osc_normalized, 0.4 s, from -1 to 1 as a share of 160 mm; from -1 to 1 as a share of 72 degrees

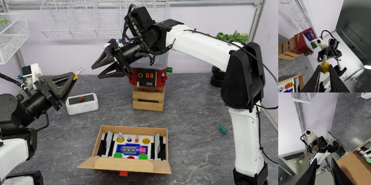R 266 118 315, -20 89 -41, 11 -39 -91, 36. L 232 196 310, 62 -72 31, -51 -7 86, 19. Camera -357 22 678, 81 -3 -58, -4 -100 0

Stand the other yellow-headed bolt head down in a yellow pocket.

[-0.004, 0.051, 0.008, 0.013, 0.005, 0.006, 0.23, 0.000, 0.000, 0.000, 0.000, 0.000, 0.000, 0.86]
